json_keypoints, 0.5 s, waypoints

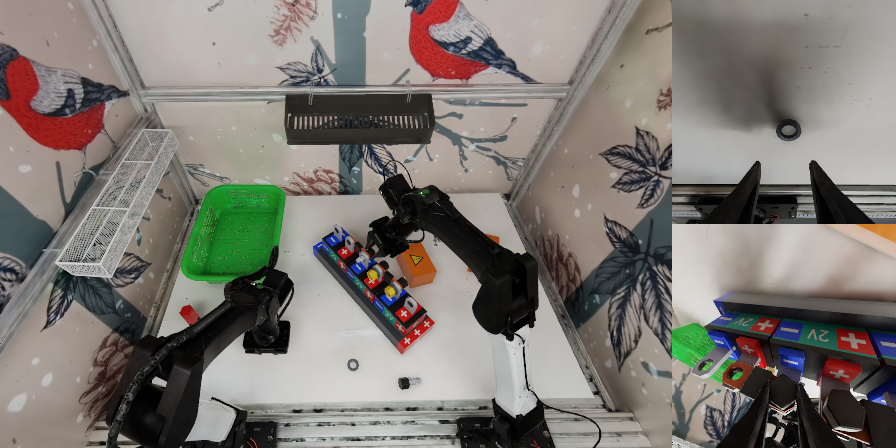R 406 -34 149, 9 43 -90, -79 -52 -33, 24. L 186 228 46, -5 2 -100, -1 -100 -2, 46. Camera -111 72 887, 64 -1 -77, -2 -100 0
{"right": {"points": [395.4, -85.6, 256.7, 423.1, -22.5, 156.0, 388.6, -45.0, 141.8]}, "left": {"points": [192.2, 226.2, 166.1, 185.5, 195.1, 45.7, 186.3, 261.3, 46.8]}}

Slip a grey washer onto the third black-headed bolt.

{"right": {"points": [396.1, -85.3, 255.0, 413.0, -26.7, 151.1, 397.2, -37.1, 144.6]}, "left": {"points": [201.2, 221.9, 172.3, 200.6, 189.4, 52.1, 201.3, 256.0, 52.5]}}
